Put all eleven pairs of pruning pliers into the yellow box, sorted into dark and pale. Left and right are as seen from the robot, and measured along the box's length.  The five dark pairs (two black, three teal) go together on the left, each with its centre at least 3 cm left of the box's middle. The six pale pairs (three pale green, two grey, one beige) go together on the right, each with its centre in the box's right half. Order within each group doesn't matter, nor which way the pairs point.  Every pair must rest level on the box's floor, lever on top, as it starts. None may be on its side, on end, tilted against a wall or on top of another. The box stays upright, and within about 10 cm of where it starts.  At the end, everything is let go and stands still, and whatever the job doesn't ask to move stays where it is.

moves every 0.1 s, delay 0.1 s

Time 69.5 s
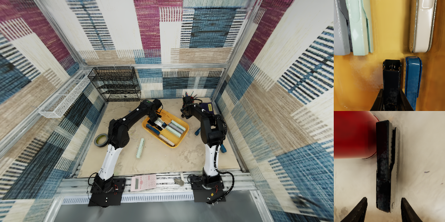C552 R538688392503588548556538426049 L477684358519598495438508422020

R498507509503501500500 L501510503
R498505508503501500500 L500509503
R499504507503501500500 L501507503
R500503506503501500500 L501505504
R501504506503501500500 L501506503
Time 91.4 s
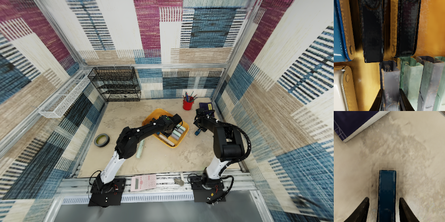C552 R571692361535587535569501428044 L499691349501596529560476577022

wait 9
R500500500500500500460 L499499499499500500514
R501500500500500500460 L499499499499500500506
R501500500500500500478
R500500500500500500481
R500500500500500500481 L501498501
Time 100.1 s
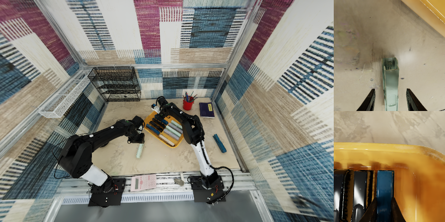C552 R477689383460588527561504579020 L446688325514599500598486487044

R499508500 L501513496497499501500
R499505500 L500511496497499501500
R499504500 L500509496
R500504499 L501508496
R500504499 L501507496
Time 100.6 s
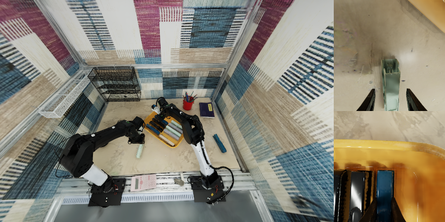C552 R477691383459587527561504579020 L447690325514599500598486487044

R500504499 L500507496
R500503499 L500507496
L500505496
L501502498
hold
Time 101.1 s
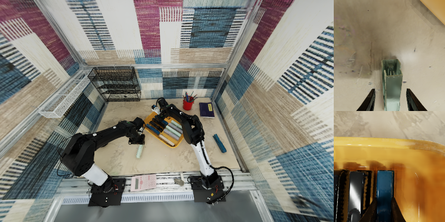C552 R477692383459587527561504579020 L447691324514599498598486488044

hold
hold
hold
R500500499500500500514 L500500500501500500460
R500500499500500500506 L500500500501500500460
R500500499500500500505 L500500500500500500479
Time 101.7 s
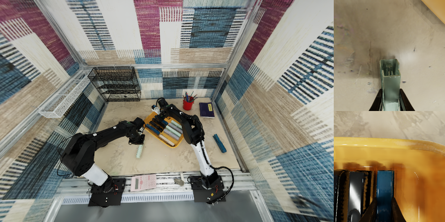C552 R477692382459587527561504579024 L447692324514599498598486488021

R500497501 L499500500500500500481
R500496502 L499500500500500500481
R500496501 L499500500500500500481
R500496502
R501486501
R501476501
R501462501 L499497500
R501451501 L499494500
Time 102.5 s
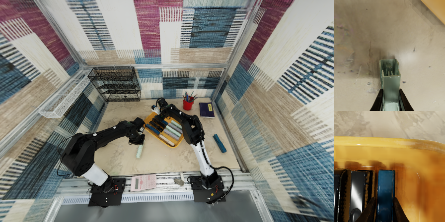C552 R477690382459587527561504579026 L447692324514599498598486488020

R502454499 L499493500
R505460495500501500500 L497480500
R509468491498502499500 L496467501
R517472487499505498500 L498454502501497499490
R523470487501508499500 L500446504503494499490
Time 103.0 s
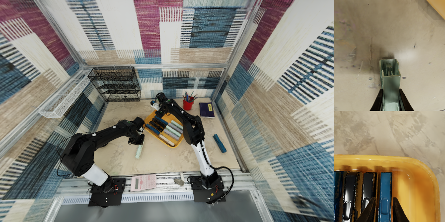C552 R476679383459587527561504579026 L446689324513599496598487489020

R533471485503510499500 L508447505502487499490
R539474487504511499500 L514451504500480500490
R529480496505509499500 L511465502499483501490
R532484498505510499500 L518473502498480502490
R536488496505510499500 L521479505497477502490
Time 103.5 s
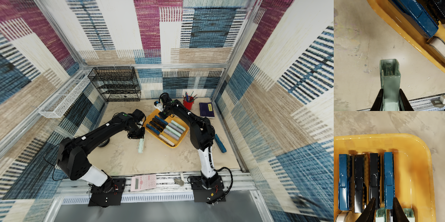C552 R485673375462588530566503575026 L452671327516599502599484503020

R545490488504511498500 L530481510497473503490
R547485489505511498500 L535483514499471502490
R547482491507511499500 L536487515499469502490
R546484491507510499500 L535491515499469503490
R533489495506508499500 L522494511499476503490
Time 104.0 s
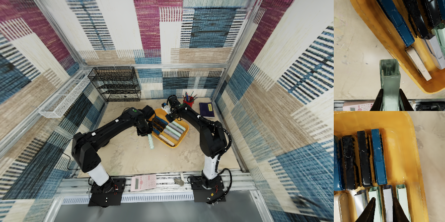C552 R501671368467588534574501567026 L467666331516599504594484531020

R533491495505508498500 L522497511499476503490
R536493493505508498500 L524498512499475503490
R532495492504507498500 L521497512500480503490
R536492490504507498505 L526501512500479503490
R539491491505507498505 L526503511500477503490
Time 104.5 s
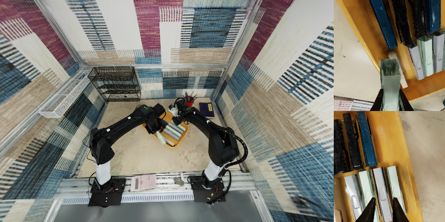C552 R512671363471588538579500561027 L479666336514599506583485554020

R534494491504506498500 L522502511500480503490
R537494489504506497500 L524507511500479503490
R538495488504506497500 L524510511500477503490
R531497490503505497500 L518507510500482503490
R534496489503505497500 L509506506500487503490
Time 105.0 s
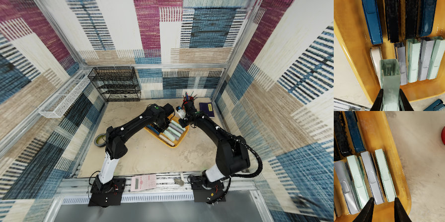C552 R525670357475588541584498555030 L492669340512599508568486572020

R537497488504505497500 L500502502500490504490
R537499485503505497500 L498499503501493503490
R540498484503505497506 L498499504501495503490
R539497484503505497506 L497500502501497503490
R541500481502505497500 L497500502501498503490
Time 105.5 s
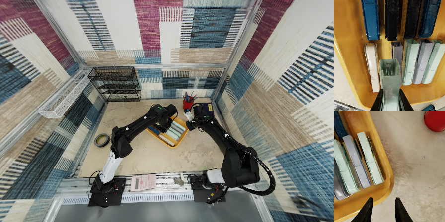C552 R539670352480587545588495547034 L495671341511599508561487579020

R542501479502505498508 L496500501501499503490
R541501478501504498508 L496500501501499503490
R540502477500503498500 L497500501
R539503477500503498500 L499499501
R538505475499502498500
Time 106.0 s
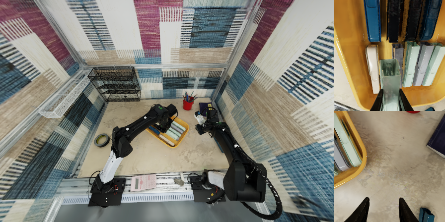C552 R557669346488586550592491538043 L494671341509599509560488579020

R538506473499502498500
R537506474499502498500
R536506474499502499500
R535506474499501499500
R533507475499501499500
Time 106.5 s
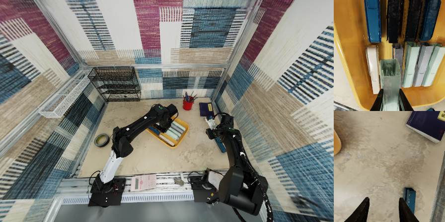C552 R574670337495586551595489529043 L494671342508599509560488579020

R529507476499500499500
R523506479499499500500
R517505482499499500500
R509505486
R506506488499498501500
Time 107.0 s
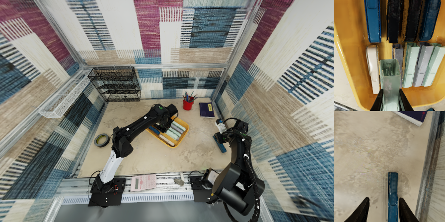C552 R588671331500585552596486523043 L494671342508599509560488579020

R505507489
R505508489498500502500
R504508490498500502500
R503508490498500503500
R504508490498500503500
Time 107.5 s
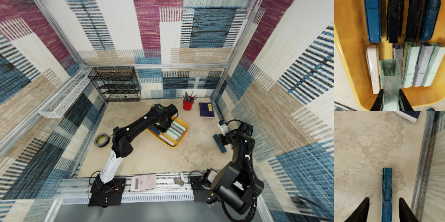C552 R592671329501585553596485522043 L494671342508599509560488579020

R504508490498500503500
R502508491498499503500
R499507493498499503500
R496507494498499503500
R495506495498499503500
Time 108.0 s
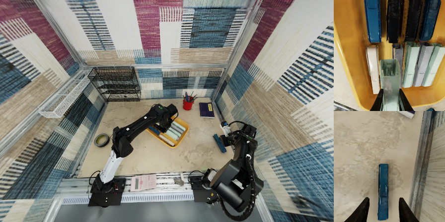C552 R595672327502585553596485521043 L494671342508599509560488579020

R495506495498499503500
R495506495498499503500
R496506495498500503500
R497505496
R498503497
hold
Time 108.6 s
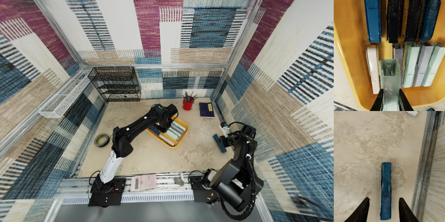C552 R593673326500586552597487522043 L494671342508599509560488579020

hold
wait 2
R502510507 L498512501
R503521513 L496525501500498500490
R505528518500500499500 L495533501
R506526522502500497500 L498524503
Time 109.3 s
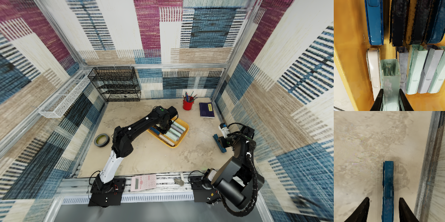C552 R593679326497587550597490523043 L493678340504600506560493580020

R508514520503501495500 L503504507505499495490
R511510516504502494500 L504501507505499495490
R512509512503502495500 L502506506504499497490
R511509508502502495500 L500509504502499499490
R509509506501502496500 L498513501
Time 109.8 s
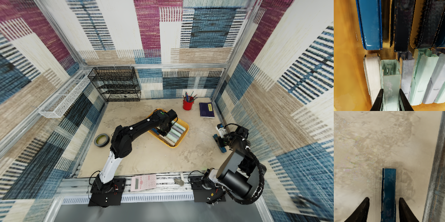C552 R593686330496586550597490524043 L494684341507599508560489580020

R509507506502502496500 L499510502
R509507505501502496500 L499513501
R508506505501502496500 L498512500
R507505504501502496500 L497514500
R507505504501502496500 L497514500
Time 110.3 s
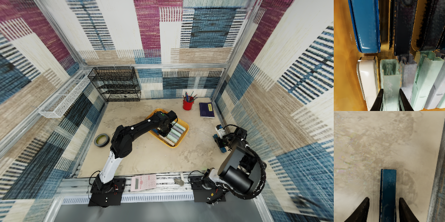C552 R594690331497586551597490524043 L494687342508599509559488579020

R507506504501502497500 L497515500
R507504504500502497500 L497512500
R507502503500502497500 L496509500
R507500503501502497500 L496506500
R507499503501502497500 L495505500
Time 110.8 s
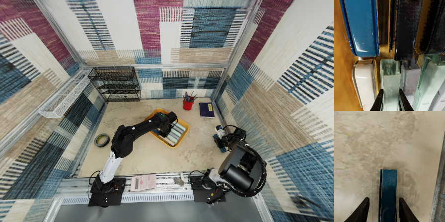C552 R594692331497586551597489524043 L495689342508599509559488580020

R506500503500502497500 L495505500
R505500503500501497500 L495505500
R505500502500502497500 L496504499
R504500502 L497503500
R502500501 L498501500
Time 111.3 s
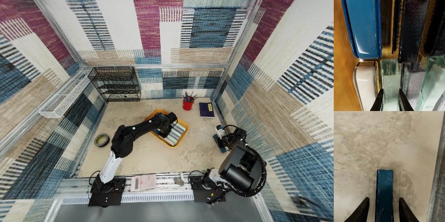C552 R595692331499586552597487522043 L494691341508599508559489580020

hold
hold
hold
hold
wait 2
R500499500500499501460 L499499499500500500514
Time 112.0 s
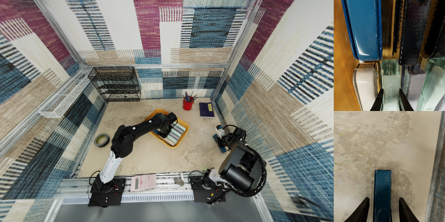C552 R596692332501586551597486522043 L494691342507599509559489580020

R500499500500499500460 L499499499500500500506
R500499500500499500478 L500499500500500500505
R500499500500499500480 L501496501
R500499500500499500480 L502495501
R500499500500500501480 L502496501
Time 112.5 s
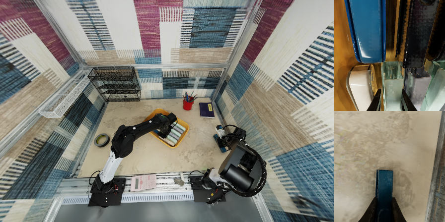C552 R596692332501586551597486522021 L493692341506599508559490580026

L502496501
R498490500 L501486501
R497480500 L501477500
R497467496 L498463499501502499500
R497457492 L494455498501504500500
R494459495502498499490 L484451495501508502500
R489469499501495500490 L476449493501512503500
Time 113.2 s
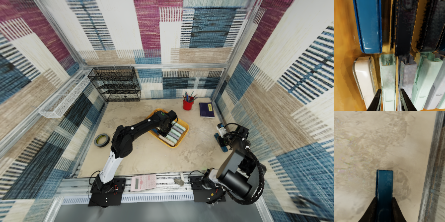C552 R595683331500586551597486522021 L494684342507599509560489580026

R489483500500496501490 L478462494501511503500
R480485506500494502490 L471467495501512504500
R470480513501492501490 L466472495502513505500
R466474519502491500490 L461473494502515505500
R466474521503493500490 L456475493502516505500
